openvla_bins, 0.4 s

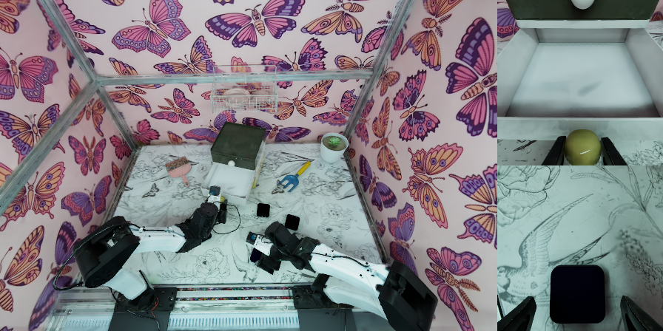R 48 330 825, -51 37 78, 36 -73 58, 78. L -110 145 903, 27 -43 86, 96 21 -20, 29. Camera 895, -2 -63 -78

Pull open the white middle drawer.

128 128 128 128 128 128 217 127 134 123 127 129 130 67
